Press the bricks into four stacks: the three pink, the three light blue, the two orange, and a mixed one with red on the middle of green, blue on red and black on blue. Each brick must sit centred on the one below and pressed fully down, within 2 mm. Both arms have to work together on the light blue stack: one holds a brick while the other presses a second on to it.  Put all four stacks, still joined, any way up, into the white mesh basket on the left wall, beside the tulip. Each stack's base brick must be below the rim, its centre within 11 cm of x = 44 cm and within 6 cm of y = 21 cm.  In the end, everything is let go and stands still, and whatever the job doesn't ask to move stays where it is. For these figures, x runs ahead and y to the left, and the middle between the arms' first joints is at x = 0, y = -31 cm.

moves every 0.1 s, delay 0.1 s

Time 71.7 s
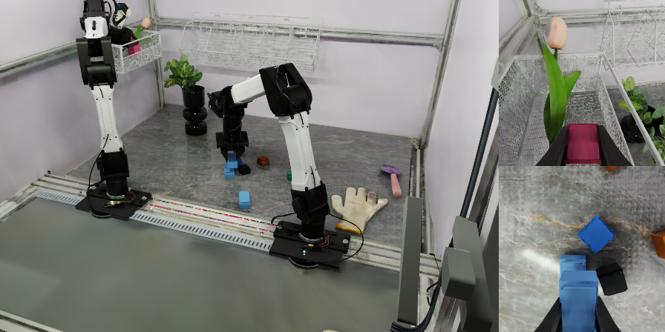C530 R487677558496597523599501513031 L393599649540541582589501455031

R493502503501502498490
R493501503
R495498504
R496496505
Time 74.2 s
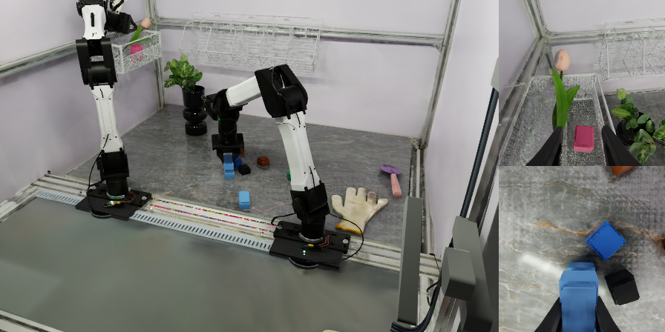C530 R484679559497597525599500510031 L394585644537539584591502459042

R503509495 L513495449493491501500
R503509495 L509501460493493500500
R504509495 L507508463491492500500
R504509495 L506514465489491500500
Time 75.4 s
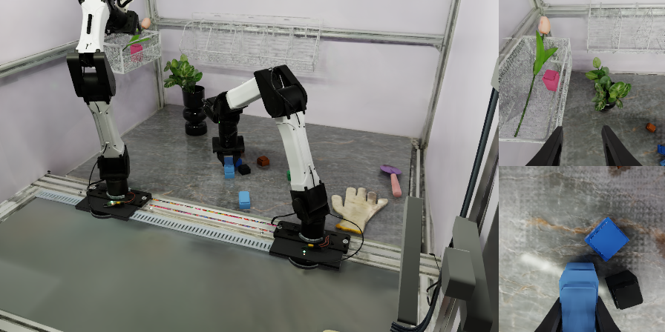C530 R485681559498597525599499510031 L406581607521553582596503473042

R501503498 L517534468490499500500
R501503498 L512526475492499500500
R501503498 L512526479494500500500
R501502498 L515530484495503500500
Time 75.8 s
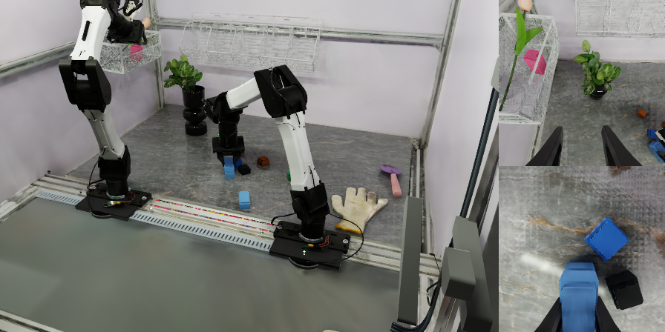C530 R485681559498597525599499510031 L412588598523558578595502470042

R501502498 L520539484494505501500
R501502498 L516527490497504500500
R501502498 L516524491499504500504
R501502498 L517525492500505500500
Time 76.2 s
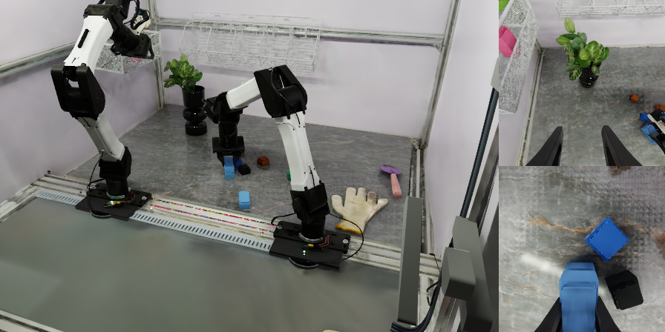C530 R485681559498597525599499510031 L418598591528564572593501463042

R501502498 L522532489499507500500
R501502498 L518524492500506499500
R501502498 L517523493501505499500
R501502498 L519525493501505499500
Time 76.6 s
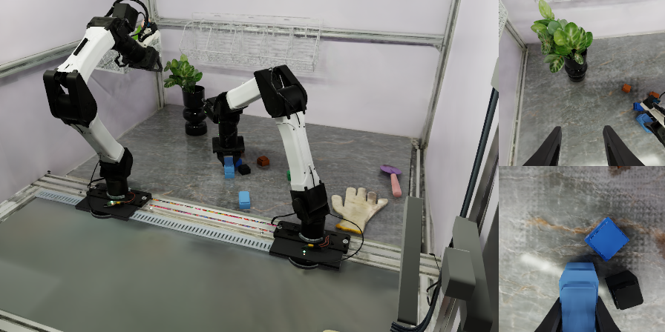C530 R485681559498597525599499510031 L425607587534566567589501454045

R501502498 L523532490500507500500
R501502498 L518524493500505500500
R501502498 L517524494500504500500
R501502498 L518525493500505500500
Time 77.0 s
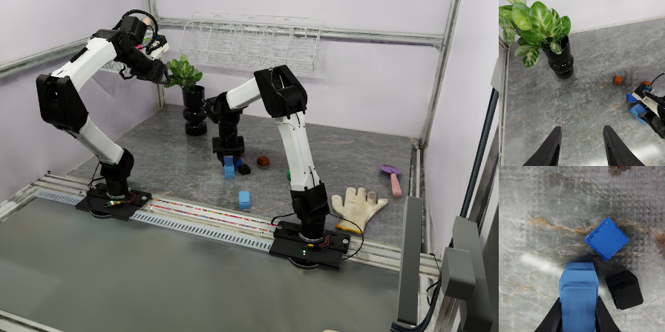C530 R485681559498597525599499510031 L432616582540567562583501445045

R501502498 L522533489499507500500
R501502498 L517526492499505500500
R501502498 L517525493500504500506
R501502498 L520526493501504499506
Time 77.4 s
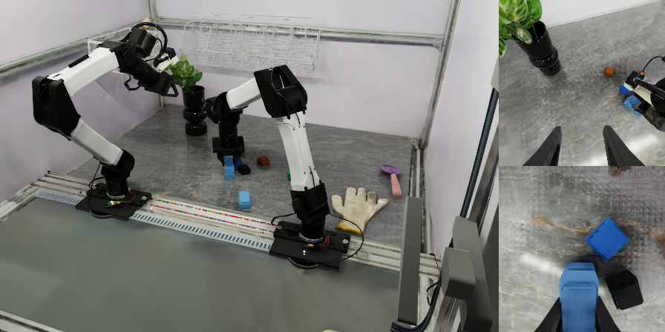C530 R485681559498597525599499510031 L438624578545569557578501437046

R501502498 L523532489500506500500
R501502498 L516523494500503499500
R501502498 L513518497500502499500
R501502498 L513516498501502499500
